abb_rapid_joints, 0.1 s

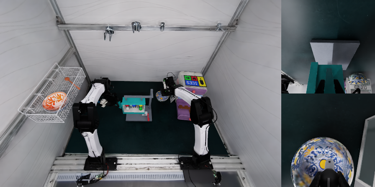R joints 17 123 98 -30 5 7, 532 -164 97, 57 7 -82, 13 -99 1, 25. L joints -2 111 97 -77 25 -91, 362 225 144, -2 -42 -91, 100 -1 -2, 10. Camera -125 64 865, 64 -2 -76, -1 -100 1
T_ROB_R: MoveAbsJ [16.6,123.3,98.1,-29.9,5.2,6.8], vmax, fine, tool0;
T_ROB_R: g_MoveTo 24.6;
T_ROB_L: MoveAbsJ [-2.4,110.6,97.0,-76.6,24.6,-91.5], vmax, fine, tool0;
T_ROB_L: g_MoveTo 10.1;

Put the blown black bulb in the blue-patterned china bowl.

T_ROB_R: MoveAbsJ [16.9,124.8,98.7,-29.8,4.0,5.6], vmax, fine, tool0;
T_ROB_R: g_MoveTo 13.7;
T_ROB_L: g_MoveTo 0.0;
